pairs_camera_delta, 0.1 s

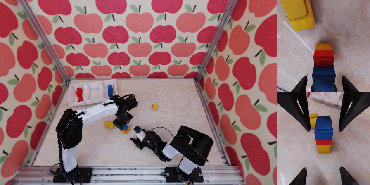R -28 268 858, -72 -15 67, 60 -62 51, 56. L -93 208 864, 2 64 77, 61 -62 49, 61. Camera 873, -1 -64 -77

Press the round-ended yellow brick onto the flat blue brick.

R: position x=+0 y=+0 z=+0 grip=-1 | L: position x=+0 y=-4 z=-5 grip=+1
